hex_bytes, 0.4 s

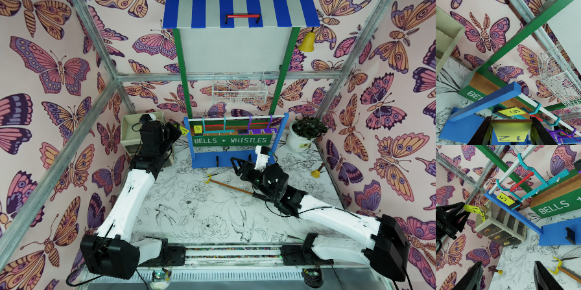R 72 603 404, -63 13 77, 56 76 33, 50. L -186 537 531, 14 29 95, 69 -72 12, 35. Camera 903, -1 78 63, 100 1 0

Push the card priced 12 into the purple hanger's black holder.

80B4E58FF7C296BA3F6FC50A9A86EA52E8AE286A06
